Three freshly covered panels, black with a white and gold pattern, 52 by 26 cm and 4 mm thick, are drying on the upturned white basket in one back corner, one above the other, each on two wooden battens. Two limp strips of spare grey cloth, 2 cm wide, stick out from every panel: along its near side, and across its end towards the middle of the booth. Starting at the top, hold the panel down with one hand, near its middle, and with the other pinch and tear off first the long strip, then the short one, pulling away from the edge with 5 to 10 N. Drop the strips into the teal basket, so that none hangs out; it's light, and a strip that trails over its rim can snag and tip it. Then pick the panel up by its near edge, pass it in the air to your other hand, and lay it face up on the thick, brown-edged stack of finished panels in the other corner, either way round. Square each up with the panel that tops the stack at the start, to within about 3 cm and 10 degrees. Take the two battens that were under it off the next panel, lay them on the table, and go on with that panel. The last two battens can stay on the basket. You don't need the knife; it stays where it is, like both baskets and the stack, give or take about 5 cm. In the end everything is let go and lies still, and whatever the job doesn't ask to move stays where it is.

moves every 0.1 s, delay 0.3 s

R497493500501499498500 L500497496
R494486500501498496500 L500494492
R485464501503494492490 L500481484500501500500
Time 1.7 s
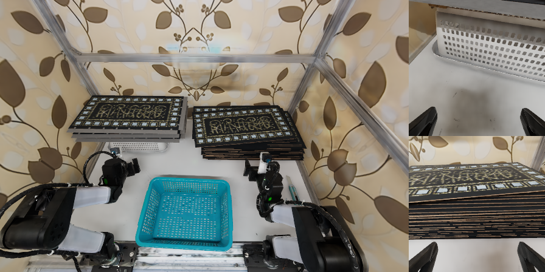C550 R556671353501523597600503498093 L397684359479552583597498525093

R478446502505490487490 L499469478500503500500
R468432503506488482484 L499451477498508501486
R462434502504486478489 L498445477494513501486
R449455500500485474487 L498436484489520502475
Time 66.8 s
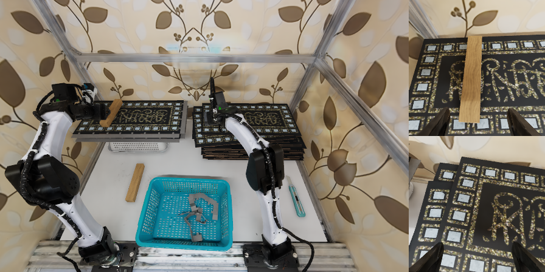C550 R509656408491572569599499515079 L375635400502567574600502496063

R502503501 L500520502495502497500
R501502501 L501513499496501498500
L501511499496501498500
L500511499496500498500
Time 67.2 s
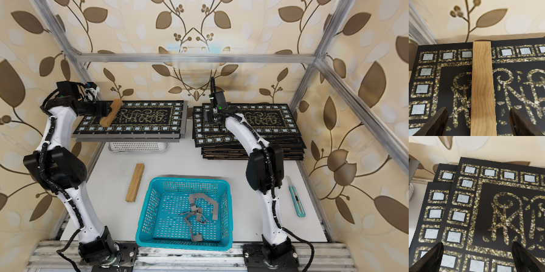C550 R509656408491572569599500514079 L371641409504569572600501493068

L500511498496500498500
L500511497496500498500
L500510497496500498500
L500510498496500498500
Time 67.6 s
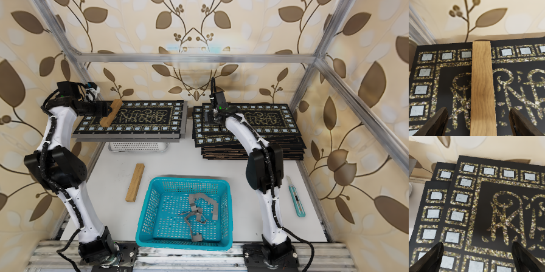C550 R510657408491572568599500513079 L371641409505569572600501492068

L500508498497500498500
L500504498
hold
L499498499
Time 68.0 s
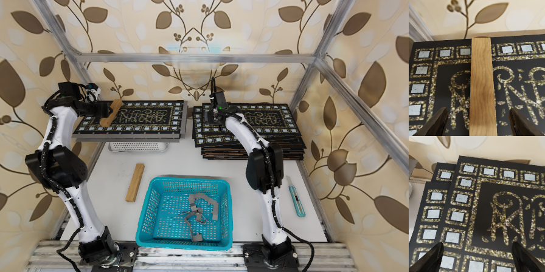C550 R509657408491572568599500513079 L371643409506571570600500492068

L499498499
L499498499
L499498500
L500498500
L500498500
L500498500
L500498500
hold
R501502501
R502505502
R503514503
R504523505
R505530505
R505532505
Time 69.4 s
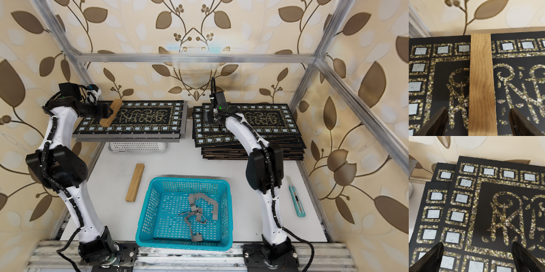C550 R509657409491572569599500513079 L371644409506572569600499492068

R503528504
R501527503
R500525502
R500523501
